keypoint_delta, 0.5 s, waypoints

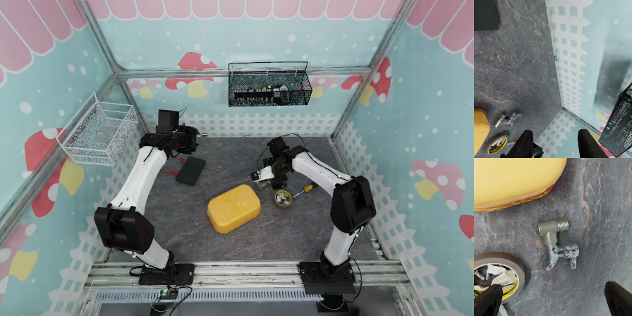R 156 759 494, -19 95 25, -28 -29 92, 92. L -162 578 561, 34 64 68, 13 -75 64, 42. Camera 880, 0 78 62, 100 0 0

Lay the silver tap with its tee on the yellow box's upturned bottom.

R552544604447457412456526415 L500500500501496503499503497
